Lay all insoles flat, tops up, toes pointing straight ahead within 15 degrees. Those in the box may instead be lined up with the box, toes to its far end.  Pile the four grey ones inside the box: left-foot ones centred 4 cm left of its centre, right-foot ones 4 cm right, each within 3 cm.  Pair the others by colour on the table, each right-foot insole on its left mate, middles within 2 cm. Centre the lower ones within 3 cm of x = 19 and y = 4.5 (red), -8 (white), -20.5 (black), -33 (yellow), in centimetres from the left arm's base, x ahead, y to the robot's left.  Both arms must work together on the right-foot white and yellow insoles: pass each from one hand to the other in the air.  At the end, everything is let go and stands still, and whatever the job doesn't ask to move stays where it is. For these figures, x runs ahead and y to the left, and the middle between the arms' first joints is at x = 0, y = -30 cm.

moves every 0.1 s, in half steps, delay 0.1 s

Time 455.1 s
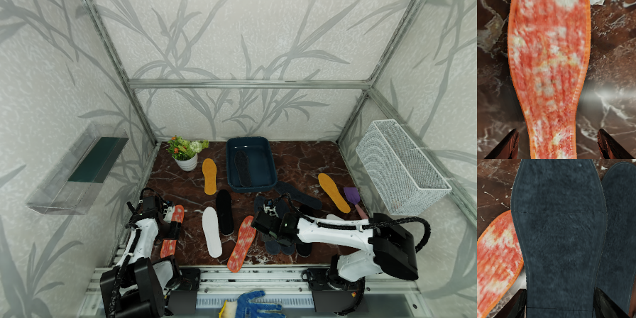C550 R529702322495591542599498516061 L423710320502599516600499498070

R493458492 L504478502
R491456491502500505490 L503478504
R492456494504502506490 L503480504
R491460496504502506490 L503482504
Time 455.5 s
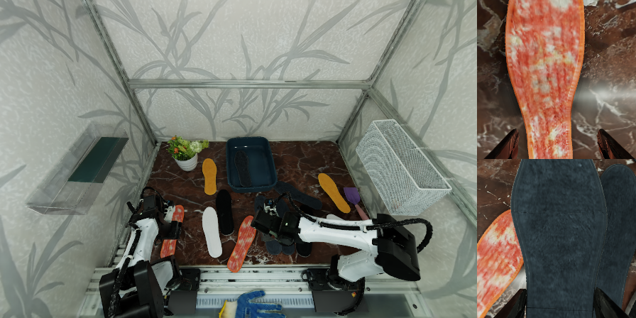C550 R529699322496591542599497516061 L424709320502599516600498498070

R493466497504502506490 L501484503
R494470499504502506490 L498486504
R494472499504502506490 L497486505
R491472500503502508490 L497486505
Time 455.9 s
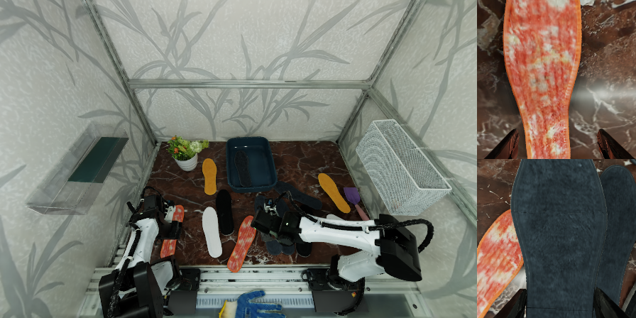C550 R529698321496591541599497516061 L425709320502599516600498498070

R491472500503502508490 L497486505
R491476500504502506490 L497488505
R494486499 L497494501
hold
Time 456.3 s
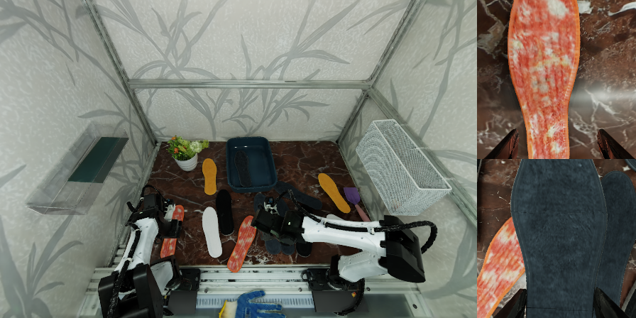C550 R528695321493590542599500516061 L425707321502598517600499499070

hold
hold
hold
hold
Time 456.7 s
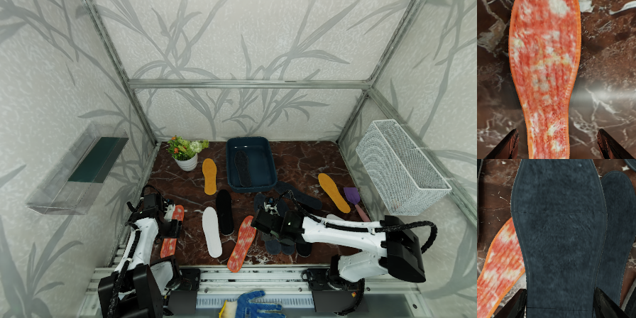C550 R528695321494590543599500515061 L424707321501599517600499499070

hold
R497472510 L515484501501504498500
R496444518 L529470499503506499500
R495420524502500501490 L541456497503508499500
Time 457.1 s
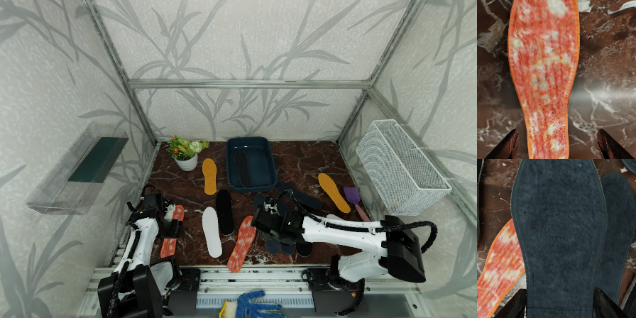C550 R526689322492590544599502515061 L427704321501598519600499495070

R503442517 L532468493
R514460531499500493490 L536482486496500498500
R517470548499500488490 L543492480496502498500
R511462570498500490490 L555490482498506499500
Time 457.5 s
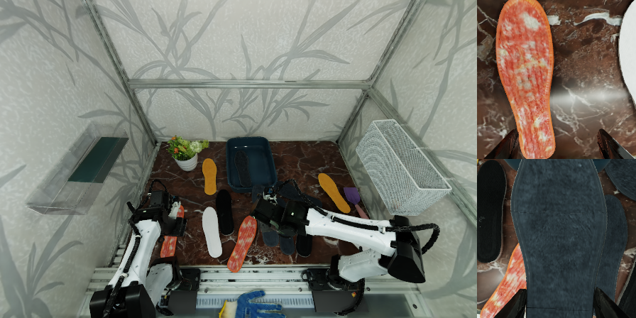C550 R526680327492589545599502512061 L433700321503598519600499491070

R504476553497496492490 L539490488
R503492555497494492490 L538496489500498500500
R502504561495494491490 L541500489500498500500
R496502578495496493490 L553502487502504501500
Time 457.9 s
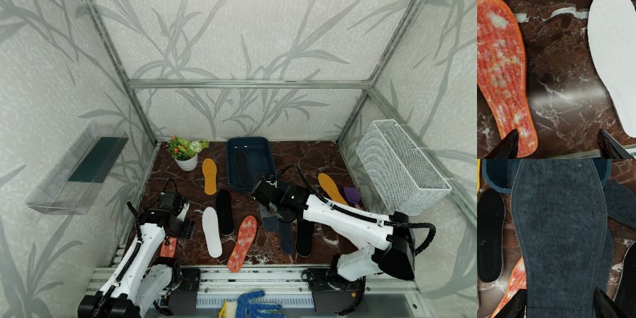C550 R526675338495588547600500510061 L441699319504598520599499485070

R494502564495494496490 L538504489
R489504561495492497490 L536508490502498501510
R489506566495492497490 L539508492502500501510
R485508582496496498490 L551510491504504502505
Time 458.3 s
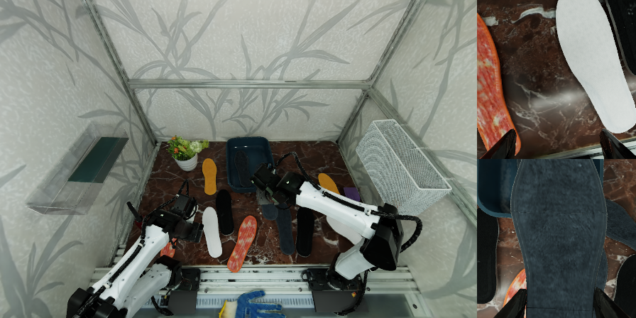C550 R526674351499588548600497508061 L451699316506598520597498477079

R491512565496496498490 L537510496
R488512563496496500490 L538512500504500502500
R486512571496496500490 L542512500504500502500
R485510588 L554514499504506500500
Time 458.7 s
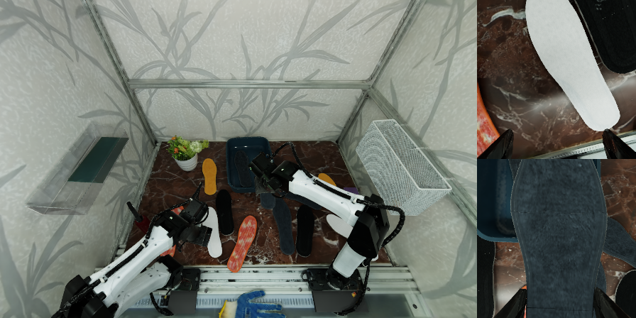C550 R525674361500588548600496506061 L457699314507598521596499473079

R490516566496496500490 L543510503
R490520562494496499490 L543508507505500498500
R488522567492496498490 L550506506507502499500
R484520585494498499490 L561506503506506501500
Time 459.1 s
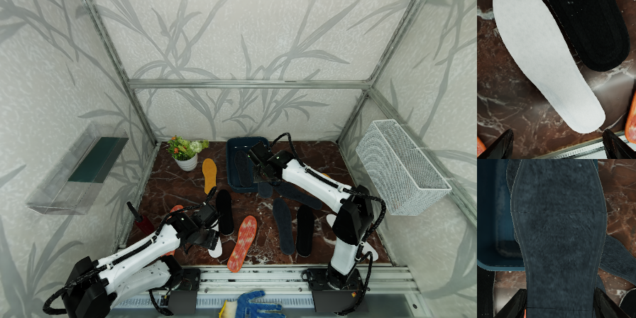C550 R523674375502587549600496503061 L466702312507598519594500466079

R493524565492498498490 L548502505507502499500
R495532557490498497490 L549502508506500496500
R493534561490498497490 L552504507506500496500
R487536578491500500490 L561508503505504498500
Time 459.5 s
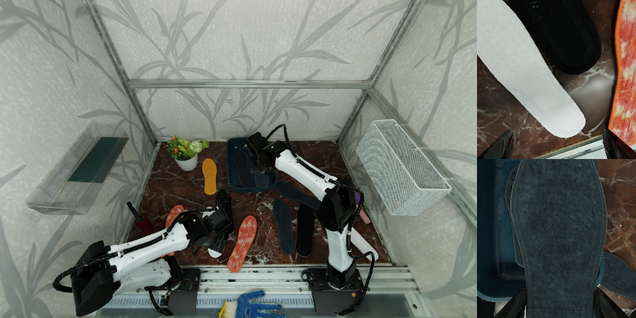C550 R522675385504587549600495501061 L472702311508598520593500463079

R494538559489498499490 L549506504505502498500
R497552552488498497490 L549506504505500498500
R496560551488498497490 L554508504
R489568566489498499490 L564512500504502500500
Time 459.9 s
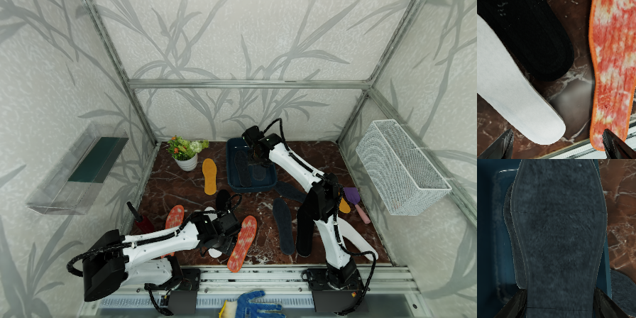C550 R520678396505587549600495498061 L480703310509598519592500460079

R495564547489498499490 L549510504
R504580529487498498490 L547510505
R507588514487498498490 L547512503504496497500
R502594519491496500490 L554514499
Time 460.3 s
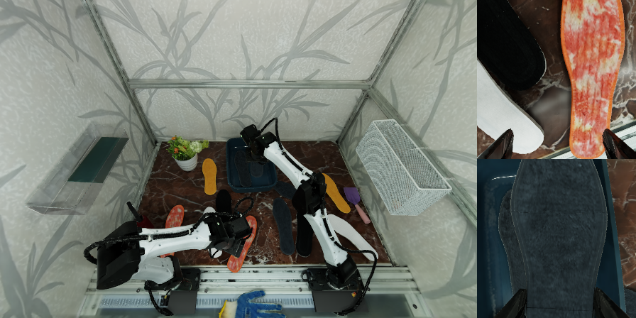C550 R520685403507588547600494497061 L488705308509598519591500459079

R499580517493496501490 L539512503
R499578517495496502490 L531510504504496500500
R498570514496496505490 L527512504504496500500
R499570511496496505490 L528514502
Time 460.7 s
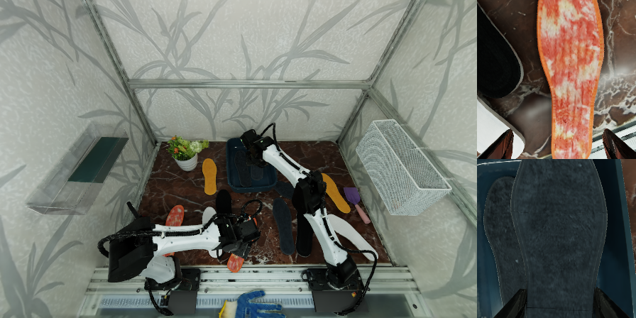C550 R521694403509589545600492496061 L494706308510598519591499459079

R502560510496496505490 L522514504
R501544512499496506490 L517512506
R498534513499496506490 L515512505
R498532508499496506490 L513514504
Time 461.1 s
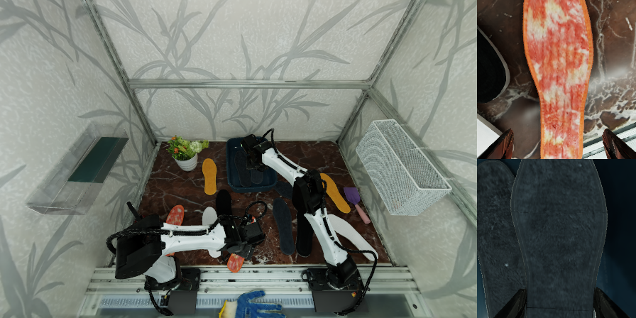C550 R522702403510590543600491496061 L497707307510598519591499459079

R498526508499494506490 L513514504
R500532504500494504490 L513514506
R502528505500496504490 L513514506
R501516507499496506490 L510512507
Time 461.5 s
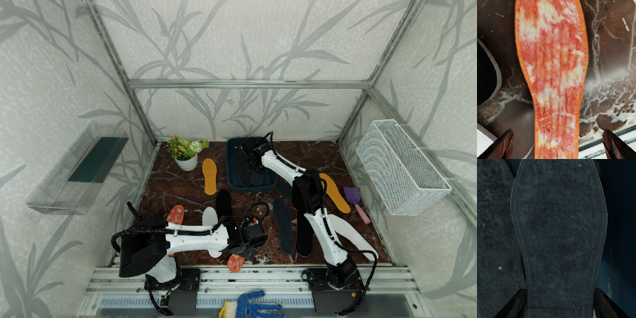C550 R522706403510590543600491497061 L499708307510598519591499460079

R497502510501496507490 L506510505
R498500508501496507490 L504508506
R498500508501496507490 L502506505
R499500506499496506490 L501506507
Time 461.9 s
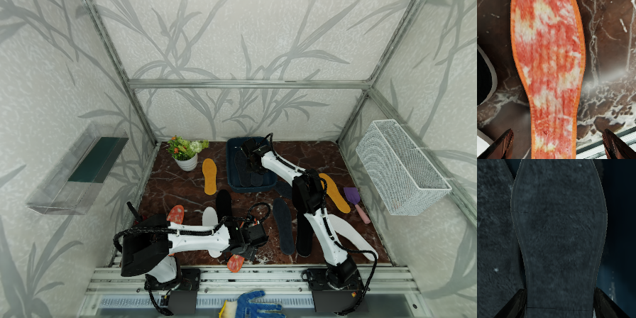C550 R522706404509590544600491496061 L499709307510598520592499460079

R500502504499496506490 L501508507
L502506505
L501504503
R497492501
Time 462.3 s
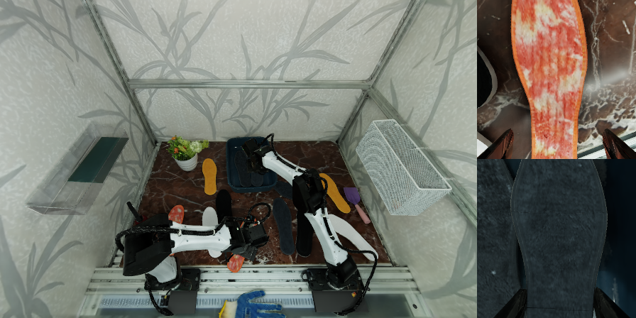C550 R522708404507590542600493498061 L499710307509597521592500460079

R495488502
R497488501
R499492502
hold
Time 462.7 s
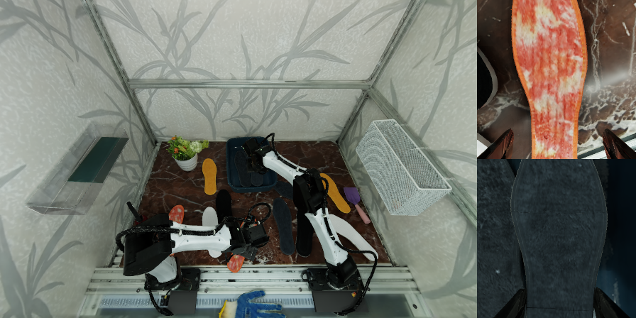C550 R522707404506590543600494498061 L499709307509597521592500460079

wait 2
R500518500
R501536503
R501544503
R501546503
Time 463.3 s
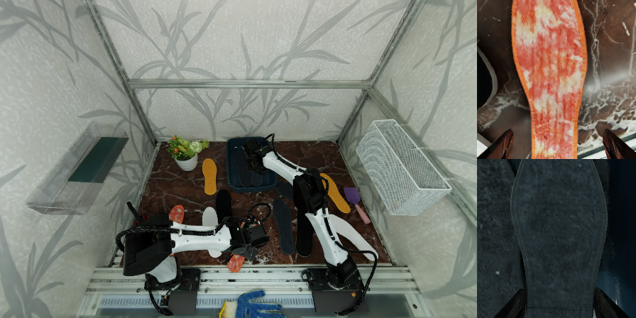C550 R522709404506590544600494498061 L500709307509597521592500460079

R500538504
R501534503
R502532501
R503532499
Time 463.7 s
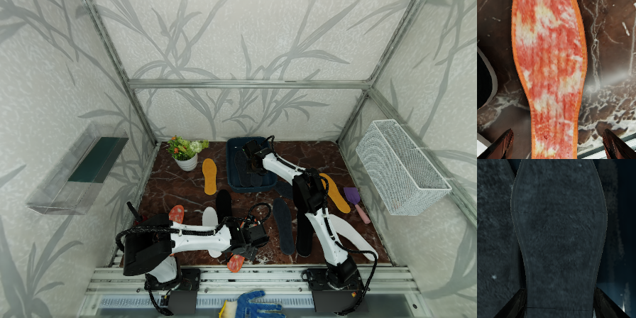C550 R521710405505589545600496498061 L500709307509597521592500460079

R503530499496502498516
R504532497495502497516
R504516495495502497513
R504500495
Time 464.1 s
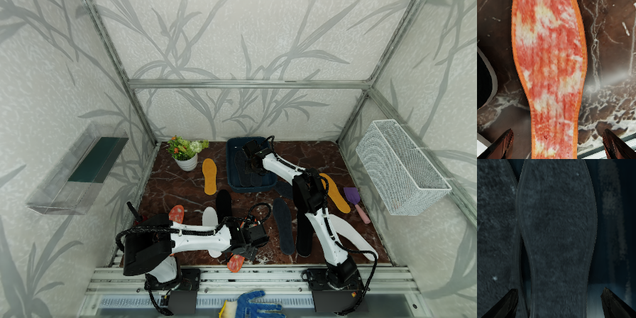C550 R521710405505589545600496498076 L500709307509597521592500460079

R496470485
R487442476
R493412459
R504388446
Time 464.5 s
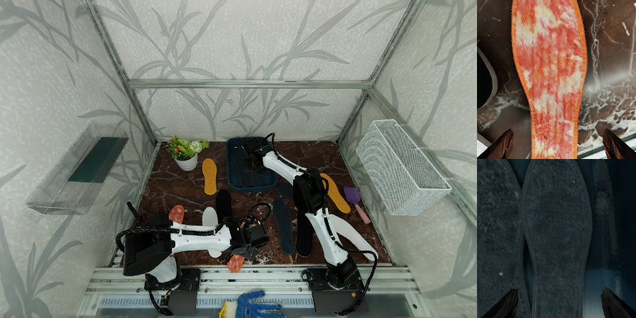C550 R521703403505590544600495498076 L500709307509597521592500460079

R528396440494500499500
R553412450493498501500
R573442455489498499500
R587484462481494498500
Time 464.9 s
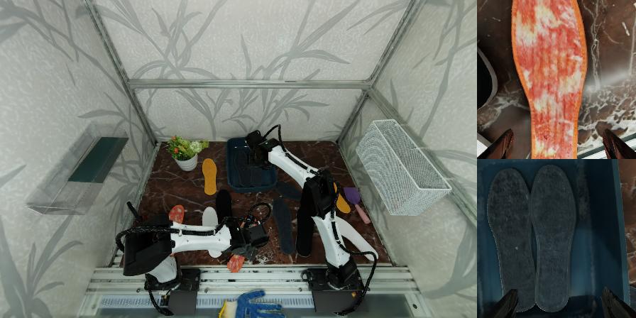C550 R525687397503590544600497499076 L500709307509597521592500460079

R595510468478492496500
R592520469475488497500
R559512473481488498500
R552506474482486500517
